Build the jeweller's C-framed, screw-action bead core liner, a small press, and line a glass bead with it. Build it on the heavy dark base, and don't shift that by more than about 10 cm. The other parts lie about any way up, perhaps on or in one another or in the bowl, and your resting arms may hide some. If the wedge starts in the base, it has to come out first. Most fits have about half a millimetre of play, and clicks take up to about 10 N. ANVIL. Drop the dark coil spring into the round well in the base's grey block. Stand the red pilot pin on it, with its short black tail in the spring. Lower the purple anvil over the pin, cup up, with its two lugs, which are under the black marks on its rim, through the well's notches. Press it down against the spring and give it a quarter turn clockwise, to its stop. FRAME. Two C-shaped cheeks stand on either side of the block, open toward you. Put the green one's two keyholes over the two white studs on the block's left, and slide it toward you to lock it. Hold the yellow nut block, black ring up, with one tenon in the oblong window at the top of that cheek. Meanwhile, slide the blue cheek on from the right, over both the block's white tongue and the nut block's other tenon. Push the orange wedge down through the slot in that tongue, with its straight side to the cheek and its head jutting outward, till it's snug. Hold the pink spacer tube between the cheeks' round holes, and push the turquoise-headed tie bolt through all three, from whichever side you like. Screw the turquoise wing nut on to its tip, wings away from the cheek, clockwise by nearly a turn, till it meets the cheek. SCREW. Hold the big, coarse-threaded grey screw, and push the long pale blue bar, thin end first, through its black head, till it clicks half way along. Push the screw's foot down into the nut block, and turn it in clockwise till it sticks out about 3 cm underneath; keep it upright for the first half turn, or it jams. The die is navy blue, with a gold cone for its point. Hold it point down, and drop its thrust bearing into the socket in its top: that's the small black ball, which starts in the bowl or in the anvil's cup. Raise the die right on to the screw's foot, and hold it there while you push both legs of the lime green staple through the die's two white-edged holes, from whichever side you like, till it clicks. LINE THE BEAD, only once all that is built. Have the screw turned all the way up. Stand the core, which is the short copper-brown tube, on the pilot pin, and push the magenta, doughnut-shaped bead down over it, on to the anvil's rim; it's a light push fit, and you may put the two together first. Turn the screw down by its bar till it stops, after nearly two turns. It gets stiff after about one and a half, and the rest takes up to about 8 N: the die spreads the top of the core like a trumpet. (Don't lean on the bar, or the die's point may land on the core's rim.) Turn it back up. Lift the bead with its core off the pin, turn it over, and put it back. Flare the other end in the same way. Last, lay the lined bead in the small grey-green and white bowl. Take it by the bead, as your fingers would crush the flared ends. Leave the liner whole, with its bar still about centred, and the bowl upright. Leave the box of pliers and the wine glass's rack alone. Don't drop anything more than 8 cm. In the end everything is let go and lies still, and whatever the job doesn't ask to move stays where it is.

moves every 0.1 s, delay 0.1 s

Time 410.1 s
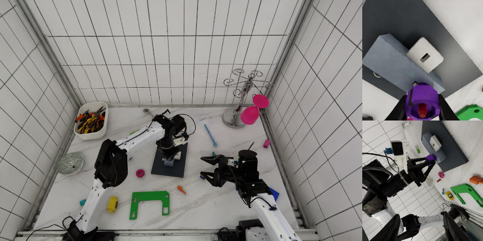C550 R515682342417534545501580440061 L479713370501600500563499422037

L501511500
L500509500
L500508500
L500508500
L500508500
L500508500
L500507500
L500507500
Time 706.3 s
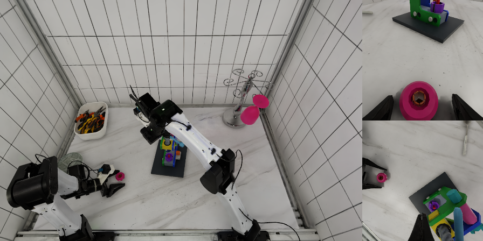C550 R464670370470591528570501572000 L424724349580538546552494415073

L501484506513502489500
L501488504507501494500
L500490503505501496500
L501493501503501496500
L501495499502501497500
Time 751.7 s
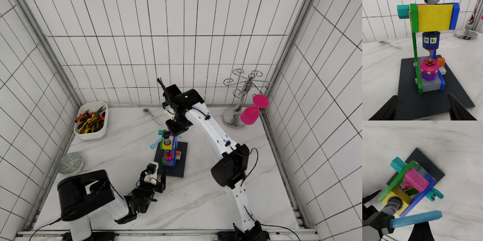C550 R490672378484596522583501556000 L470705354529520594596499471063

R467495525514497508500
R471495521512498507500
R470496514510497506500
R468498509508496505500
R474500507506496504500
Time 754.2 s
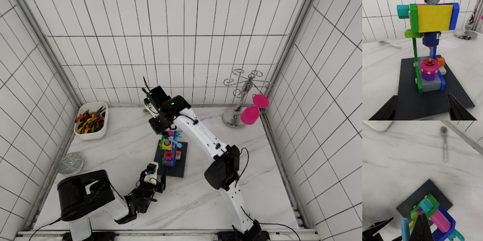C550 R470670384470588538577499564000 L470705354529520594596499471063

R501497499
R502498500
R502499500
R501499500
R501499500
R501499500
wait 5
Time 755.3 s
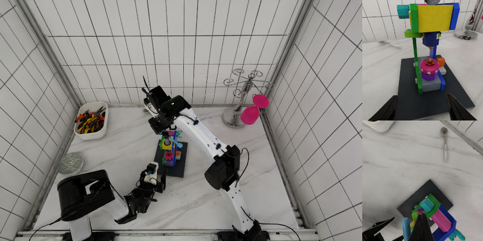C550 R470669383469587538577500564000 L470705354529520594596499471063

hold
hold
hold
R503492503502500501500 L505501507501500499500
R505485504503501502500 L510502514502499499500
R504475503506501504500 L516503520503499498500
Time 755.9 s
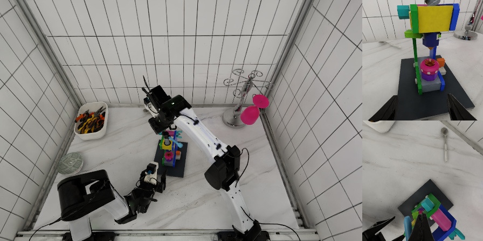C550 R470668383469587538577500564000 L471705354529519594596498471063

R501469502508500506500 L518505522503498499500
R495474492506497504500 L515504522503499499500
R488482484504495503500 L514503521
R483495478501494499500 L510503521502500500500
R479504473499492497500 L509504520
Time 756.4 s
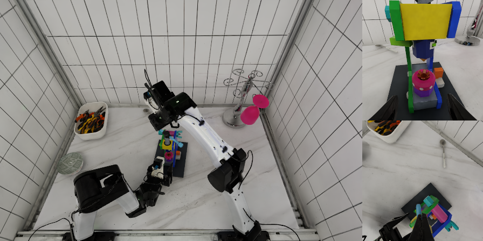C550 R469659380463583542576501565000 L477706362526515595596497474063

R485507480499494497500 L507506514
R494514488497497495500 L506506512
R500519494496499494500 L506506512
R501523494495499492500 L506506513
R499521496496499493500 L505508510
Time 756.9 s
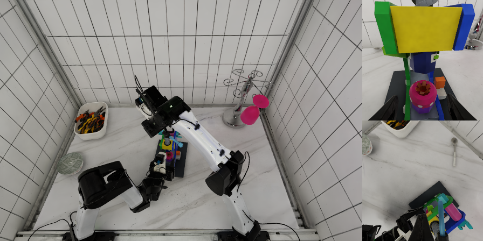C550 R465660373462585537571501570000 L478705367526513596597496475063

R498523497495499493500 L504510507499501503500
R497526500495499493500 L504511506499501503500
R497530501495499493500 L503510507499501503500
R497532500495499492500 L503508508499501503500
R497530499495499492500 L503507508499501503500
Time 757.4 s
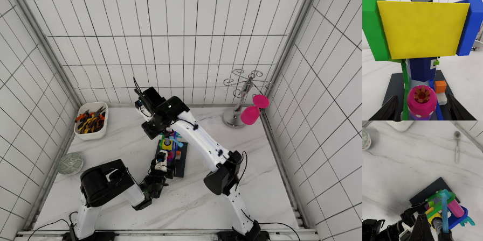C550 R465661371465587534571501571000 L479706370525513596597496475063

R497532499494499492500 L503508508498502503500
R497531500495499493500 L503510507498502503500
R497525501496499494500 L502512505498502503500
R497521501497499495500 L503511503498501503500
R497520501498499495500 L503511502498501503500
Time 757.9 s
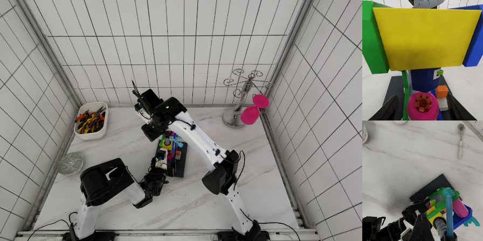C550 R465665370468589531570501571000 L480705372526512596597496475063

R497520502498499496500 L503509502498501503500
R496520502498499496500 L502509502498501503500
R497520503498500496500 L501509501498501503500
R496518503498500496500 L500507501
R497515503499500497500 L500503501
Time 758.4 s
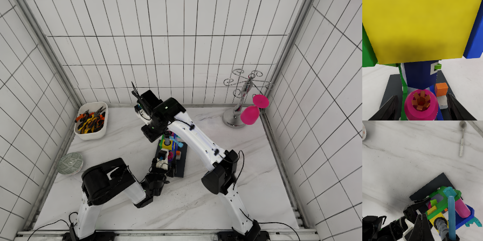C550 R465667370469590529570501571000 L480707372526514595597497474063

R499508502
hold
R501494502
R501494501
R501495501
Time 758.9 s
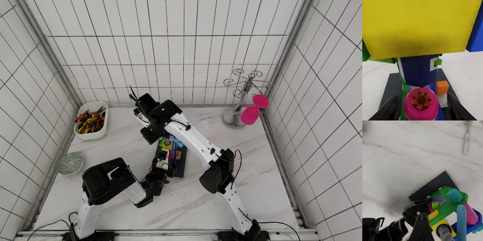C550 R464671370471592527570501571000 L480708372526515595596498474063

R501495500
R501495500
R501495500
R501495499
R501495499
R501496499
R501496499
R501496499
R501496499
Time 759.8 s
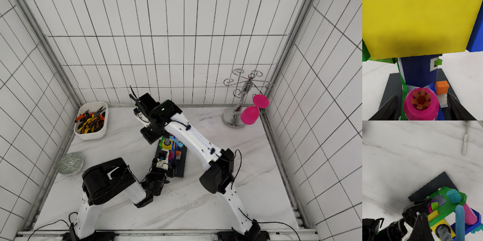C550 R464671371471592528570500571000 L480708372526515595596498474063

R501497499
hold
hold
hold
hold
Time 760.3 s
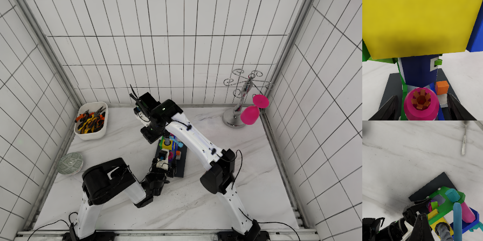C550 R464670371471591529570500571000 L480708372526515595596498474063

L499499501501500499487
L499498501501500499487
L499498501501500499460
L500499500500501500460
L500499500500501500460
